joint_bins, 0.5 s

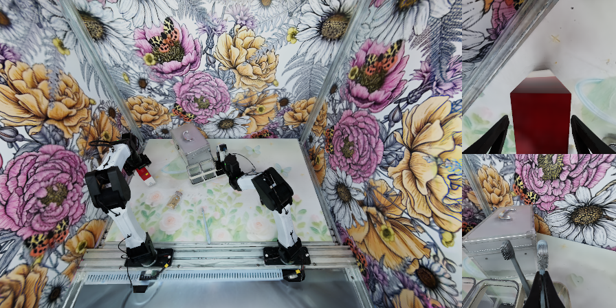R joints 35 120 65 46 8 5, 486 11 155, 88 45 -16, 45 -89 -6, 5. L joints 16 115 97 -61 -6 -25, 410 439 117, 17 15 -97, 67 -74 0, 79. Camera -149 -51 902, 65 -1 -76, -1 -100 0

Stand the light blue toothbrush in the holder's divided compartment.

128 128 128 128 128 128 0 128 127 128 129 128 128 218
